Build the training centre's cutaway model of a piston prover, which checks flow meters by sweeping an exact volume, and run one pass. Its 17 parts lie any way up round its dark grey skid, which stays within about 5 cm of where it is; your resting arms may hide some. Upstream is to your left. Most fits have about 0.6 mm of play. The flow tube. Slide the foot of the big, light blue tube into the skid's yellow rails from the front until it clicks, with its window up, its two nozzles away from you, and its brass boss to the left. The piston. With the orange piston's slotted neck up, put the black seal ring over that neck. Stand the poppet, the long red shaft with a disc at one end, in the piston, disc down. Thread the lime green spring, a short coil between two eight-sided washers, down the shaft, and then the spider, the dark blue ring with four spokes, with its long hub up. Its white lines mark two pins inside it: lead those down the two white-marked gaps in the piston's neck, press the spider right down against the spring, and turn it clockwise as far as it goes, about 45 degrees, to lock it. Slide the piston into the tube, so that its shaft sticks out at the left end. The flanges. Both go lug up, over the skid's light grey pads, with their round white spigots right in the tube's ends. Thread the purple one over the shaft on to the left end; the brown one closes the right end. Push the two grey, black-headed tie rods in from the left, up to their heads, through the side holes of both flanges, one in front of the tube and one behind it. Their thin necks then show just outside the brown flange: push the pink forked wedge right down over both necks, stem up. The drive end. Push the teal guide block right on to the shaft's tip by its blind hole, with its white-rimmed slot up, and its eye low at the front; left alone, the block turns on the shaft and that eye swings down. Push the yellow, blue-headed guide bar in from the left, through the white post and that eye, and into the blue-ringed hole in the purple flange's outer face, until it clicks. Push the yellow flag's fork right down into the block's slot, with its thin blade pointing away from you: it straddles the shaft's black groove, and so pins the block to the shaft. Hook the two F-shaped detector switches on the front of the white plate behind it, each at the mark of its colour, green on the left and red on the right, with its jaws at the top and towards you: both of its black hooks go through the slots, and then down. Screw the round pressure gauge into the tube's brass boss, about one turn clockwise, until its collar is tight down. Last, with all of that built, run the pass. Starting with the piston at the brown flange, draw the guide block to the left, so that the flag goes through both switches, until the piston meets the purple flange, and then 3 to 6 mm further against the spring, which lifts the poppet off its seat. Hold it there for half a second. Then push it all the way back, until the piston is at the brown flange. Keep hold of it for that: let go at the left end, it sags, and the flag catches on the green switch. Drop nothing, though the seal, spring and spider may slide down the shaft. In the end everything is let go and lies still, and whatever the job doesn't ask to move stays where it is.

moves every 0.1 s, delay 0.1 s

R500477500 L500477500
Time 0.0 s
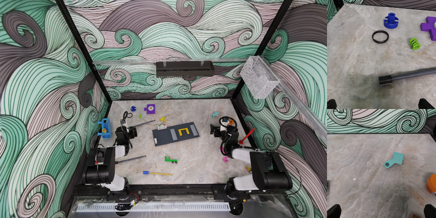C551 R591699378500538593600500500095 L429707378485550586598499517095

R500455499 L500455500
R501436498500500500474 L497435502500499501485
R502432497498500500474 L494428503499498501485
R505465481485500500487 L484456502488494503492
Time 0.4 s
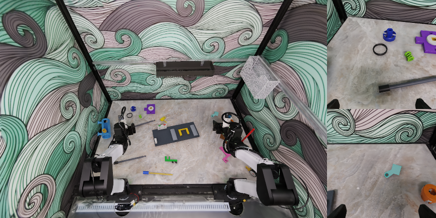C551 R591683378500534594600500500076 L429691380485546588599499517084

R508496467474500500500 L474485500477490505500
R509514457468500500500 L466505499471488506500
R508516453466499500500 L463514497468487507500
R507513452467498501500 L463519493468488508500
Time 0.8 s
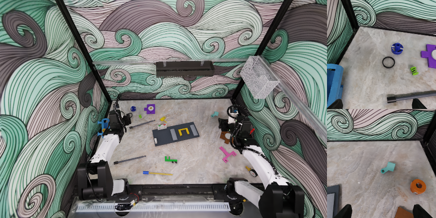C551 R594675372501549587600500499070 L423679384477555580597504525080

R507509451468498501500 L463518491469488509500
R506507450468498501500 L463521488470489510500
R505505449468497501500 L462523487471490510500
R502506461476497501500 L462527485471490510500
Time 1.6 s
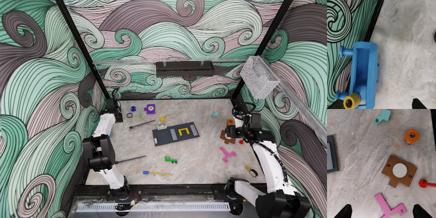C551 R598676352501581558600500499070 L402691385455581538588533534080

R498498497 L478520485482496507500
R498497499 L482515487485497506500
R499496501 L483513489488497505500
R500496502 L485511490489497504500
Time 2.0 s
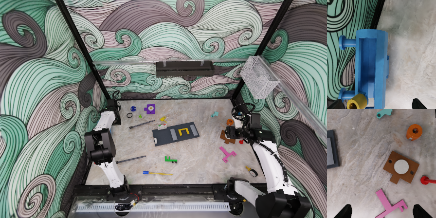C551 R598677351500583556600500500070 L397698382450584523585542532080

R500498502 L487510491490498504500
R501499501 L488508492491498504500
L488508492492498504500
L488508492492498503500
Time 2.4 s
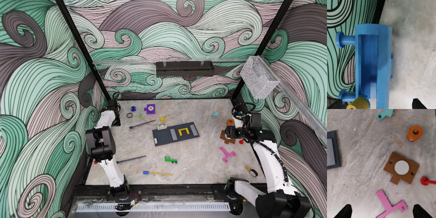C551 R598676351499583556600501501070 L395702381449584517584545530080

L488508492492498503500
L490506493493499503500
L492503493494499503500
L493501494495499502500
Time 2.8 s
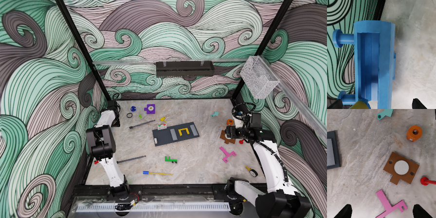C551 R598676351499583556600501500070 L394704381448584514583547530080

L493501494495499502500
L494501494495499502500
L494502494495499502500
L495502494496499502500
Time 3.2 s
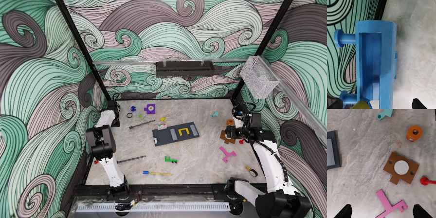C551 R598676351499583556600501500070 L393703381447584513583548529080

L496501496497500501500
L498500498
hold
hold
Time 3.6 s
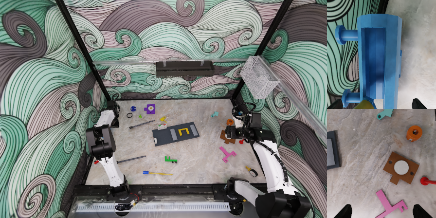C551 R598676351499583556600501500070 L392704379446584510582550528080

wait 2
L494509505
L488517508500502500500
L486520509
L487519510
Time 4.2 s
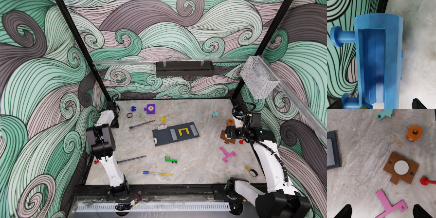C551 R598676351499583556600501500070 L390707380446584508582551527080

L490514510503502500500
L493513509503502500500
L494512508503502499500
L495513505502502499500
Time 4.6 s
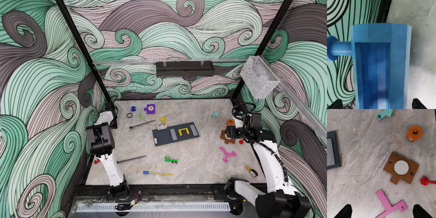C551 R598676351499583556600501500070 L386711382445583509582551526080

L497513504
L498514503
L498515502
L499515501
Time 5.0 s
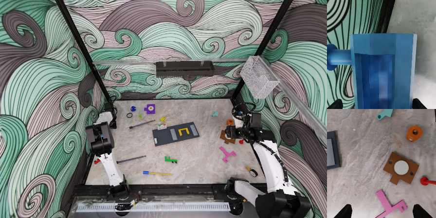C551 R598676351499583556600501500070 L384713383444582510582552526080

L500512501
L502509501502500497500
L503508501502501497500
L504507501502501497500
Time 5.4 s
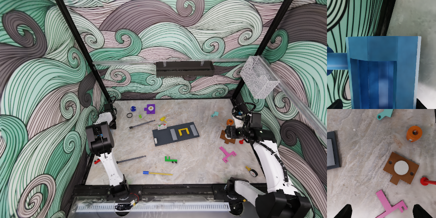C551 R598676351499583556600501500070 L383714383444582510581552526080

L504507500
L503505500
L502502501
hold
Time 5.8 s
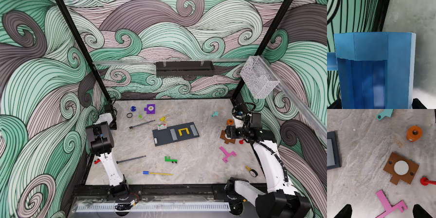C551 R598676351499583556600501500070 L384716383446583511583550525080

hold
hold
hold
hold
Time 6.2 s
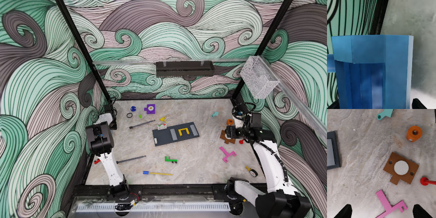C551 R598676351499583556600501500070 L384716383447584512583549526080

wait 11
L500499499500500501460
L500499500500500501460
L499499499500499501460
L500500500499499500460
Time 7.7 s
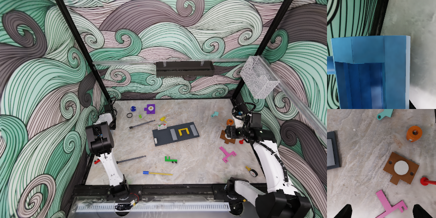C551 R598676351499583556600501500070 L384716383446584512583550525061

L500500500499499500460
L500500500499499500460
hold
hold
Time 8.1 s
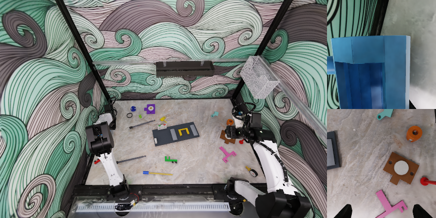C551 R598676351499583556600501500070 L384716383446584512583549526061

hold
hold
L499500503
L498500503
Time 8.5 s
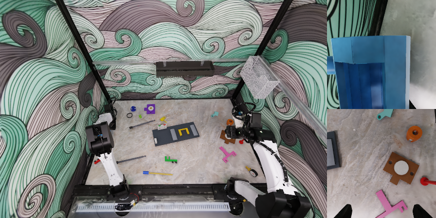C551 R598676351499583556600501500070 L384716382447584510583549526061

L498500503
L498500503
L499500503
L499500502
L499500502
L498500502
L499500502
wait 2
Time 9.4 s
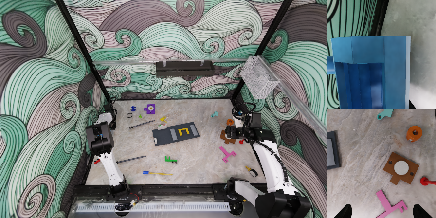C551 R598676351499583556600501500070 L384716383447584510583550526061

hold
hold
hold
R490508495503493500500 L500485499
R481515489506486500500 L500470499
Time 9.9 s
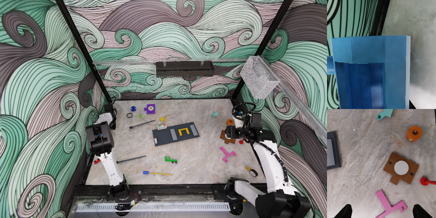C551 R598676352499582557600500501070 L384716383446584511583550526061

R481515489505486501500 L500470499
R481512491506485501500 L511462499502504501490
R480510496507484501500 L523459496502507501490
R478515492506482501500 L531452493501510500490
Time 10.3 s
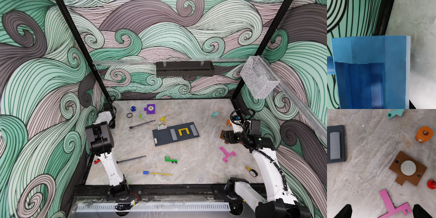C551 R594680348493580560599500512070 L384713383447584510583550525061

R477515490506482501500 L539447493502512501490
R476513491507481501500 L541449491503513500490
R476514491507481501500 L541455487502512500490
R480510494506485501500 L529467487500509499490
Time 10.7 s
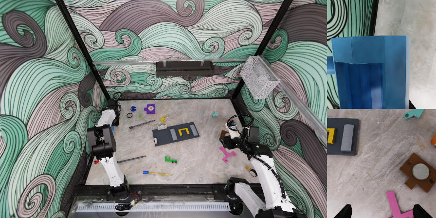C551 R589686344483576562596500527070 L396702384447583518585551515061

R480510493506485501500 L529471487500509499490
R479511492506484501500 L532471487500510499490
R477515489506482502500 L539467486501512499490
R481511492504486502500 L531468488502510499490
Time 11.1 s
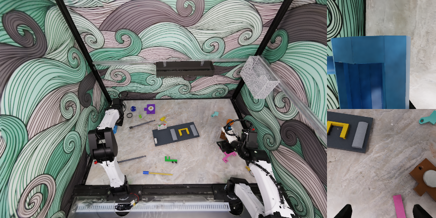C551 R584689342474573564592498539070 L405697382449583521586551505061

R480511492505485502500 L533469488503511499490
R479511492506484502500 L535472487502511498490
R476515488506482502500 L539472484501512498490
R480511490504486502500 L531475487501510498490
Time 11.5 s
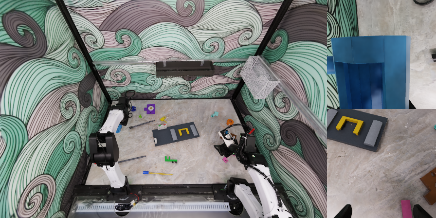C551 R580693339466569563586497550070 L416691381452583528586551496061

R480509491505485502500 L534475487501511498490
R479511490506484502500 L535476486501511498490
R477516487505483502500 L540474485501513498490
R481513489504486502500 L531475487502510498490
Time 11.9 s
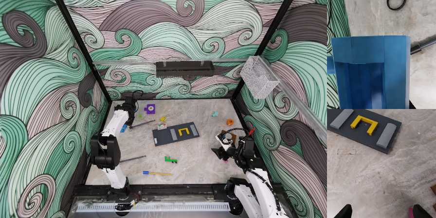C551 R576696336457566562579494561070 L427687380455583532584551485061

R481510490505485502500 L533475488503511498490
R480511490506484502500 L535475488503511497490
R477514486506482502500 L540474487503513498490
R481511488505486502500 L532476488503510497490
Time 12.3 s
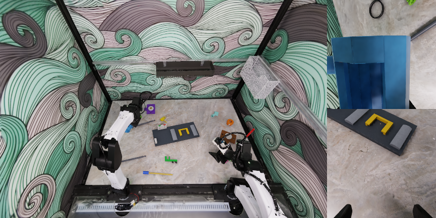C551 R571700334449563559571491570070 L439685378459584537582551474061

R486505493504490502500 L533476489503511497490
R491500496502494502500 L535476490504511497490
R493501496501496502500 L539474490504513497490
R494502496499497502500 L532475491504511497490
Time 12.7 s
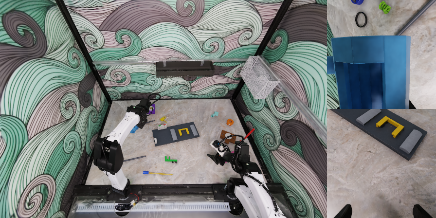C551 R569702332445560558565488575070 L452684376465584541577551462061

R494502496499497502500 L533476491504511496490
R495503496499497502500 L535478491504511496490
R497503497 L540480490504513496490
R499502498 L532481492504511496490
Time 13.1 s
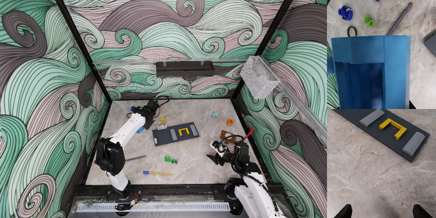C551 R567702332443559556564489576070 L462683374469584545573551454061

L534484493503511496490
L536486494503511496490
L542488495503513496490
L535491496503511496490
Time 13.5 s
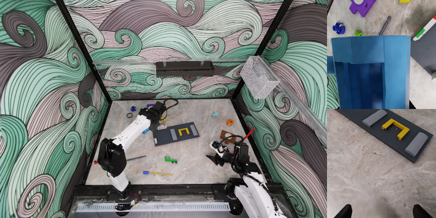C551 R567702331441559555563490577070 L473682372475584549567551446061

L536496497502511497490
L538499497502511496490
L544501498502513496490
L536498499502511496490
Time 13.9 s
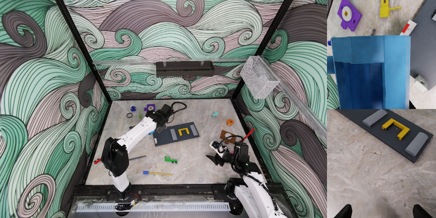C551 R567702331441559555563490577070 L484684370481584551560551438061

L539497499502511495490
L540498499503512495490
L545500499503513495490
L537498499502511495490
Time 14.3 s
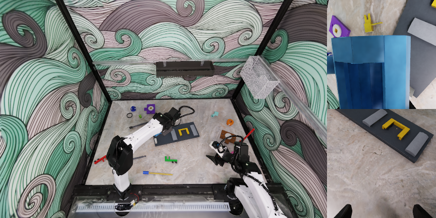C551 R567702331441559555563490577070 L495687368487584552552551431061

L539500499502511495490
L541501499502512494490
L546503499503513494490
L537500500502510494490
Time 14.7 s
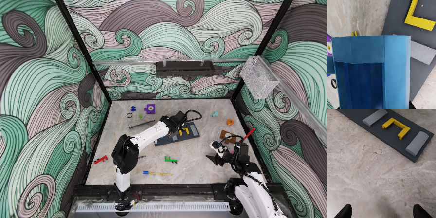C551 R567702331441560555563490577070 L505692367492584553543551425061

L540501499502511494490
L542502499502512493490
L547504499502513493490
L538501500502510494490
